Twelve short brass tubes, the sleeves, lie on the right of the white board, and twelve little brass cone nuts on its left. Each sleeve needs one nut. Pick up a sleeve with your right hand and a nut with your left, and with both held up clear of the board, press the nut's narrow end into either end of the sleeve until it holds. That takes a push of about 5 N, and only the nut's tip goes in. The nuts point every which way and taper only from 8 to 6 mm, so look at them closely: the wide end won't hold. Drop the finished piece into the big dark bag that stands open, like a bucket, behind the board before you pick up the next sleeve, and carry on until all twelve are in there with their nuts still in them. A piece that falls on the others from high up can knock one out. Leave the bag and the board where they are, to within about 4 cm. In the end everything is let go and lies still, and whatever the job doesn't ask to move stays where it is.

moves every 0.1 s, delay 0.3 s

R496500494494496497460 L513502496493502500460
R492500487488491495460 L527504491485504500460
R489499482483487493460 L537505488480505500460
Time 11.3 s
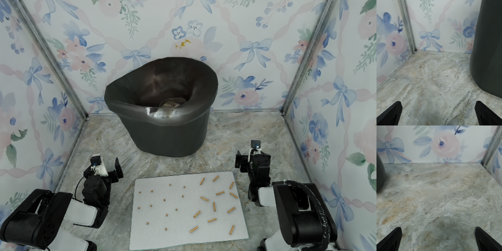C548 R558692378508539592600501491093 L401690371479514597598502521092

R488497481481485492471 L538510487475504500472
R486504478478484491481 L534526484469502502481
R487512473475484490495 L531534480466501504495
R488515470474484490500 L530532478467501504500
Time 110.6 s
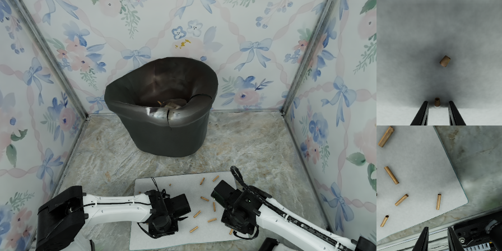C548 R532697308500600505589503454024 L467718306500600501599500516025

R501518496496505501500
R501514497496504501500
R500511498497504501500
R501510497497503500500
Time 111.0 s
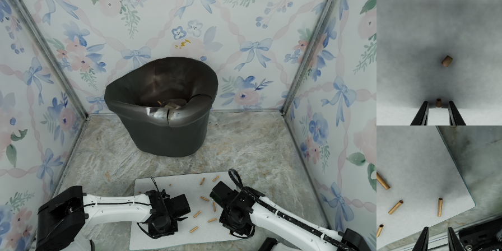C548 R531703308498600502587502450024 L467718306500600501599500516025

R502510496497503500500
R503510496497503500500
R503509496496504499500
R503506496497503499500
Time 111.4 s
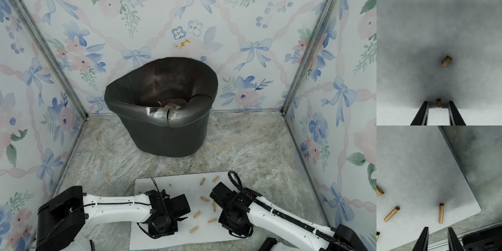C548 R531707309497600500586502448024 L467718306500600501599500516025

R502503496497503499500
R503502496498502500500
R504501495498502499500
R505501494497502499500
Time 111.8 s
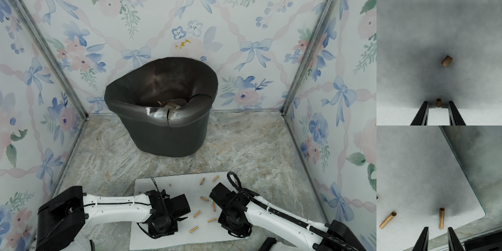C548 R531709309497600499585502447024 L467718306500600501599500516025

R505501494497502499500
R505501494497501499500
R504500495
R503499496
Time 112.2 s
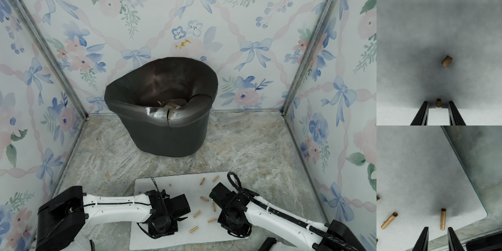C548 R531710309497600499584502446024 L467718306500600501599500516025

R502499498
hold
hold
hold
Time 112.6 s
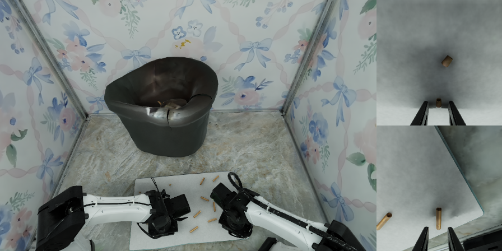C548 R532710308497600497584500446024 L467718306500600501599500516025

hold
R499503501
R499506502
R500509502
R499510502
R498511503
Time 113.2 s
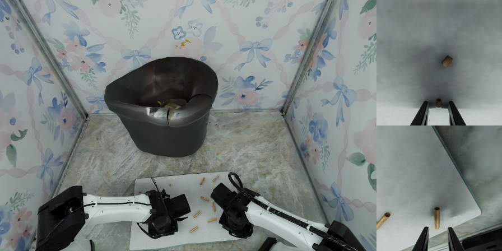C548 R532710307498600496584500445024 L467718306500600501599500516025

R497511503
R497509503
R497506503
R497504503
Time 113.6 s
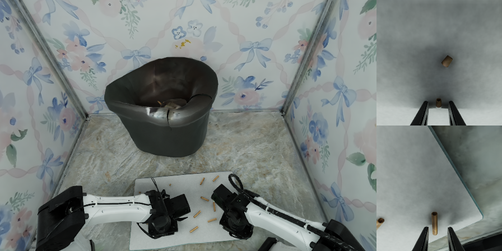C548 R532712307498600496583499445024 L467718306500600501599500516025

R498503503
R499503502
R499502501
hold
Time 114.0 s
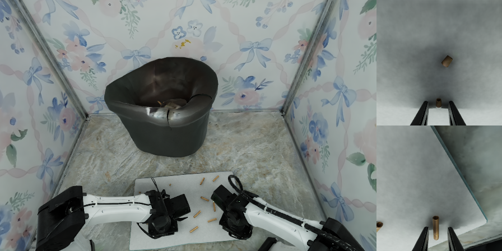C548 R532714308498600496583500445024 L467718306500600501599500516025

hold
hold
hold
hold
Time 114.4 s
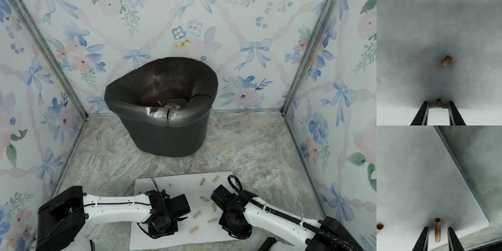C548 R532714308497600497584500445024 L467718306500600501599500516025

R500500500500501500475 L500500500500500500481
R500500500500501500475 L500500500500500500481
R500500500500501500492 L501500500500499500491
R500500500500501499494
R500500500500501499494
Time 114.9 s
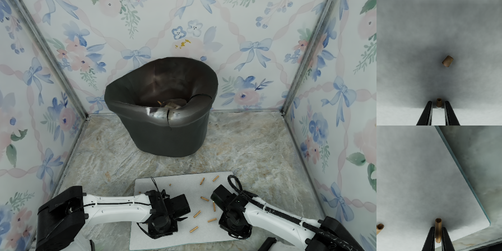C548 R532714308497600497584501445007 L467718306500600500599500515011

R500500500500501500494
R495481504504498507494 L501481503502501493500
R490461507507495513494 L502463504503503486500
R483450511510491519494 L502452506505505479500
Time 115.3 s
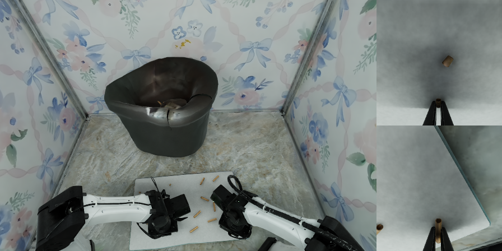C548 R532714308497600497584500445006 L467718306500600500599500515005

R478448514511489522494 L502452508505506476500
R477458512509486522494 L500463507504508477500
R476463510508485521494 L503470507503509477500
R472462513510485523494 L507471507504510476500
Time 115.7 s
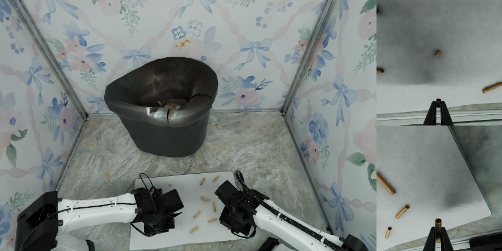C548 R529704311484599505584516448006 L467707307515599505598484513005

R469460515513484525494 L511469508505510474500
R467459518514484526494 L513467508506510473500
R465457520516484527494 L514467508506510472500
R462454522517484528494 L515466508507511471500
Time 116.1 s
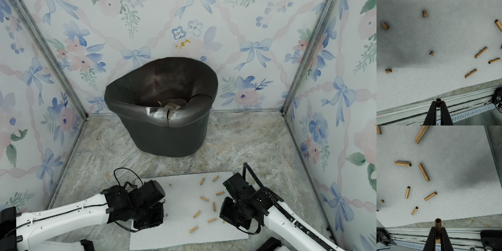C548 R524696314465593509583536458006 L465698310535593508593464508005

R461452523518485529494 L516465508508511470500
R460450525519485530494 L518463507508512470500
R460449526519485530494 L519461507509512469500
R460449526520485530494 L519460506510512469500
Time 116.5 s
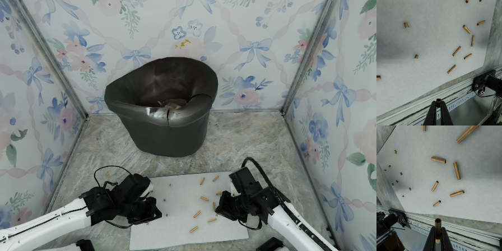C548 R517688318444582511577556470006 L465691313556582509582443502005

R460447525520485530494 L518460506510512468500
R460446525521485530494 L519458505511512468500
R461447525521486530494 L519456505511512467500
R462448524521486531494 L519454504512512467500
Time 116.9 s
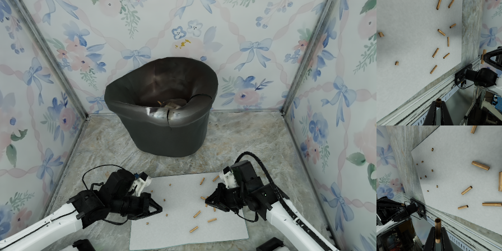C548 R508680324425565512563576483006 L467684315575566509566425495005

R463448522520487531494 L518451505513511466500
R462449518520486531494 L519449506513511466500
R462447515520486531494 L519447507513511466500
R460445507521486530494 L522444511513510467500
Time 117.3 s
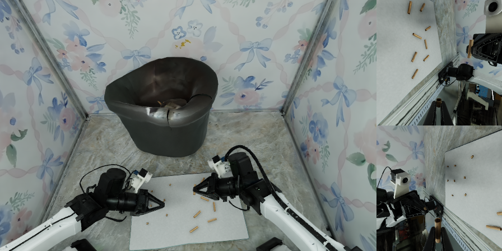C548 R498672331410543510543590499006 L470678317589545507545412488005

R459444499521487530494 L524441513513510467500
R471451495519490523494 L518448509513508474500
R485460495516494517494 L509457502512506481500
R496467496513497511494 L503464496511504486500
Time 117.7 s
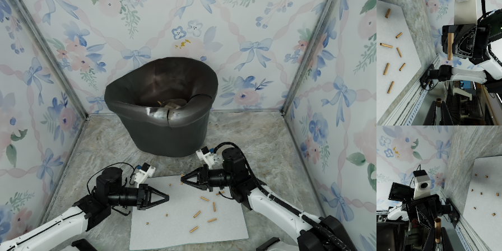C548 R487665337402520504520597511007 L476670320598520503521404483005

R498476496510497508494 L501473495509504490500
R498483495507497505494 L500480495508503493500
R499485495507498505494 L500484496507503494500
R499488496506498504494 L500487496506502496500
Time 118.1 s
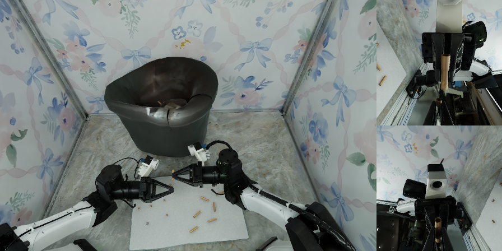C548 R481658337400506501506598520007 L479663323600506501506403478005

R499491497505499503494 L500490497505502497500
R499495498503499501494 L500493499503501498500
R500498499 L500496500
L500498501
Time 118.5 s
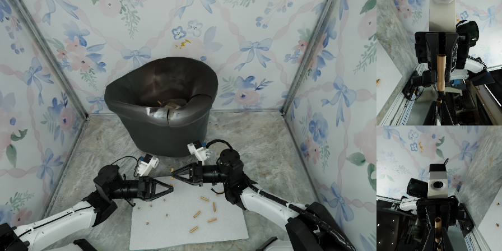C548 R481655336400503500502597524007 L479660322600502499502403474005

hold
hold
hold
R500500497
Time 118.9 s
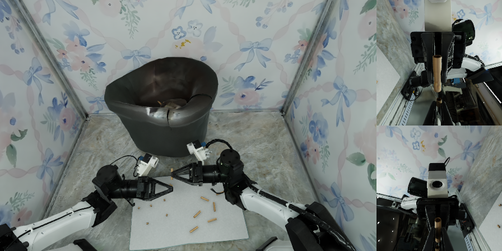C548 R481654336400502499501597526007 L479658322600500498500404472005

R500500495
R500501495
R500503496
R500506499
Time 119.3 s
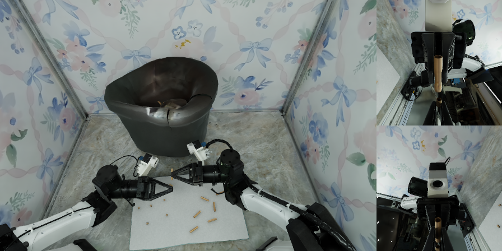C548 R481654335400502498501596527007 L479658322600500498500404472005

R500507500
R500506500
R500506500
R500505500
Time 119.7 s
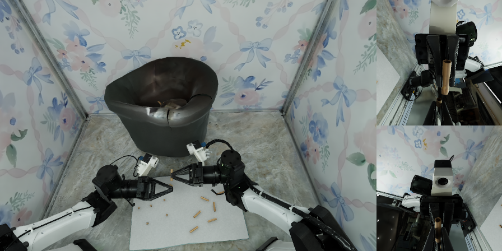C548 R481653334400501498500596528007 L479658322600500498500404472005

R500503501
R500502501
hold
hold
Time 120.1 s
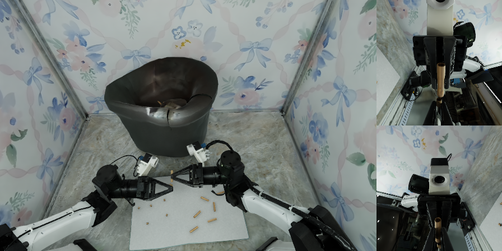C548 R481654334400502498501596527007 L479658322600500498500404472005

hold
hold
R500501498
R499501495
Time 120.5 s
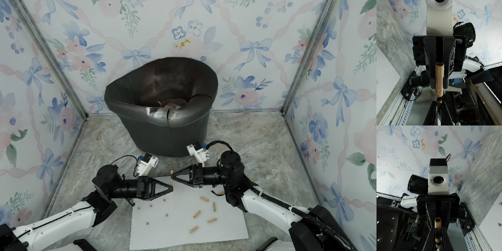C548 R481654334400502498502596526007 L479658322600501498500404472005

R499501496
R500498497
R501499499
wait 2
R501498499
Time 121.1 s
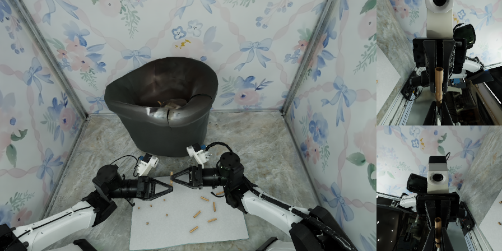C548 R481655333400503498502597526007 L479659322600501498500404472005

R501498499
R500498499
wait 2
R499504486498493499494 L499494512502493498500
R498509473496486498494 L497488525504487497500
R498513462493480497494 L494482536506481495500
R498517450491474496494 L492477547507475494500
R498517452491475496494 L491478545507476494500
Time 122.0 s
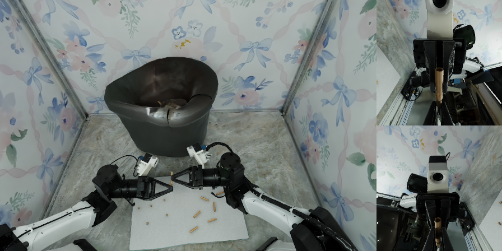C548 R481655333400502499502597526007 L479658322600501498500404472005

R499516454491476496494 L491478544507476494500
R499516454491476496494 L491478543507476494500
R499513464493481497494 L494483534505482495500
R499510471495486498494 L496487527504486497500
R498509477496489498494 L497489522503489497500
R499506482497491499494 L498491517503491498500
R499504485497493499494 L498492514502493498500
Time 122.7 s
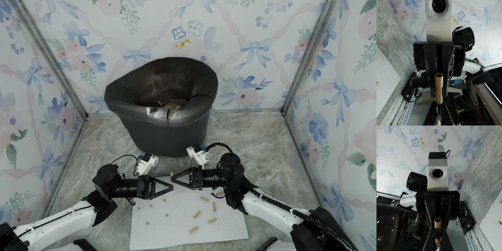C548 R481655332400502498502597526007 L479658323600500499500404472006

R499503488498494499494 L498494511502495499500
R499502491498495500494 L499495508501496499500
R499502493498496500494 L499497505501497499500
R499501496499498500494 L499498503500499500500
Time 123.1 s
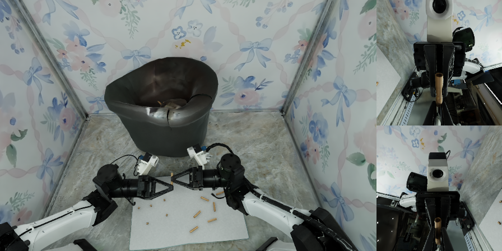C548 R481655332400502499502597526007 L480658323600501499500404472006

R499500499499499500494 L499500500500500500500
R499500501499500500494 L499500499499501500500
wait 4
L500500500499500500520
L500501500499500500520
L500501500499500500512
hold
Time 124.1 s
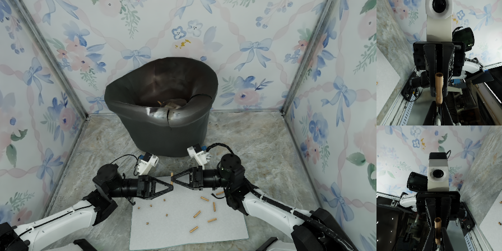C548 R481655332400502499502596527007 L480658323600500498500404471009

hold
hold
R512492504505502495494 L489506499500500507500
R523484508510505489494 L477511500501501515500
